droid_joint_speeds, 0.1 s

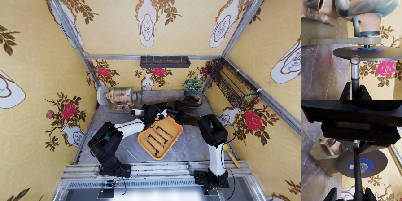R joints 29 126 72 49 -46 -79, 428 69 153, 26 96 -7, 25 1 97, 36. L joints -36 97 54 11 -51 -109, 419 156 167, 89 31 -34, 36 2 93, 10. Camera -45 74 796, 64 5 -77, 8 -100 0

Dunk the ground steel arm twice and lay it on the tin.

[0.00, 0.05, 0.09, -0.02, 0.00, 0.01, 1.00, 0.05, 0.05, 0.05, 0.03, 0.05, 0.04, 1.00]
